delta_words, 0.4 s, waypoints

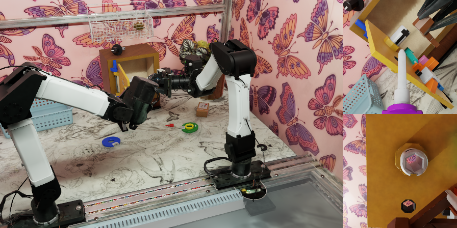R -92 496 1075, -100 -1 -9, -1 100 3, 21. L -131 477 923, -18 20 96, 72 69 -1, 28. Camera 715, 0 51 86, 100 0 0

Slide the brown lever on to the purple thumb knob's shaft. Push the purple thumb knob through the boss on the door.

R left 12 down 2 near 6 tipaway 1 ccw 1 close 21 L right 0 close 28
